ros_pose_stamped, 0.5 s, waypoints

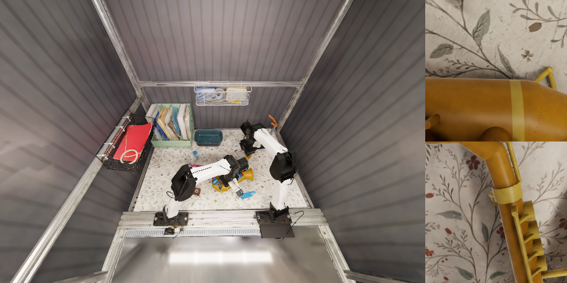R 384 -177 147, 4 5 -100, -95 -31 -5, 50. L 179 -39 107, 1 0 -100, -52 85 -1, 30. Camera -125 54 897, 63 0 -77, -1 -100 -1
right_pose: {position: {x: 0.3837, y: -0.1774, z: 0.1472}, orientation: {x: -0.810, y: 0.586, z: 0.000, w: 0.032}}
right_gripper: {position: 0.0501}
left_pose: {position: {x: 0.1793, y: -0.0392, z: 0.1075}, orientation: {x: -0.270, y: 0.963, z: -0.001, w: 0.006}}
left_gripper: {position: 0.0299}

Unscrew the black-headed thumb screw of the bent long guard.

right_pose: {position: {x: 0.3839, y: -0.1779, z: 0.1472}, orientation: {x: -0.810, y: 0.585, z: 0.001, w: 0.032}}
right_gripper: {position: 0.0495}
left_pose: {position: {x: 0.1797, y: -0.0398, z: 0.1070}, orientation: {x: -0.269, y: 0.963, z: -0.002, w: 0.004}}
left_gripper: {position: 0.0000}
